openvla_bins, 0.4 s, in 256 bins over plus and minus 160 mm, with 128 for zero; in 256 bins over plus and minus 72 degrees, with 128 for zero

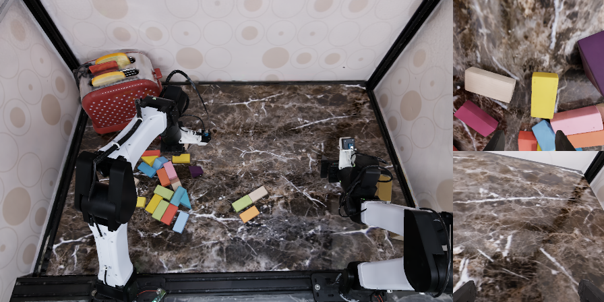R 369 21 873, 9 -53 84, 98 -8 -15, 93. L -163 -12 875, -1 37 93, 6 93 -37, 45. Camera 836, 1 -48 -88

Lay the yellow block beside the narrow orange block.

128 128 128 128 128 128 255 128 128 128 127 128 128 124
